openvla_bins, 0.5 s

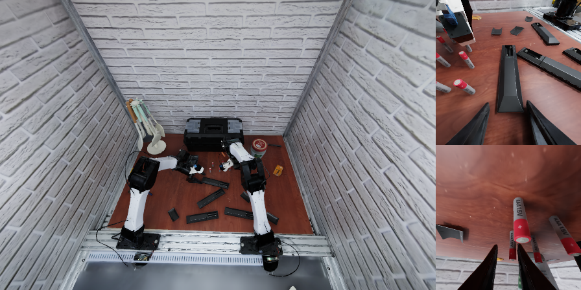R 145 145 1036, 36 57 74, -23 -71 66, 32. L -102 216 1010, 83 50 24, -26 74 -62, 60. Camera 932, -1 -64 -77

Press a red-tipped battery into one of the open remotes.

128 128 128 128 127 128 0 128 129 129 128 128 128 163
